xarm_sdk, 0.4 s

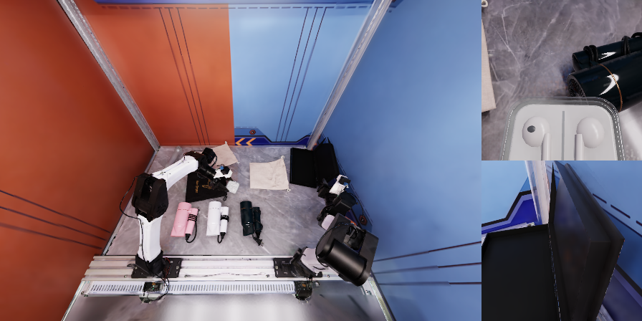R 338 -516 148, 93 -33 -17, -35 -93 -10, 60. L 337 1 133, -29 -79 -53, -94 34 1, 57. Camera -54 -64 793, 65 0 -76, 0 -100 -1
right.set_servo_cartesian([338.0, -515.6, 148.2, -148.6, -78.4, -51.8])
right.set_gripper_position(543)
left.set_servo_cartesian([337.2, 0.8, 133.1, 178.4, -57.9, -108.3])
left.set_gripper_position(520)

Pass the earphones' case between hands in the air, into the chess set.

right.set_servo_cartesian([356.0, -427.7, 159.2, -149.0, -77.4, -33.9])
right.set_gripper_position(544)
left.set_servo_cartesian([337.1, 0.9, 133.1, 178.4, -57.9, -108.3])
left.set_gripper_position(427)
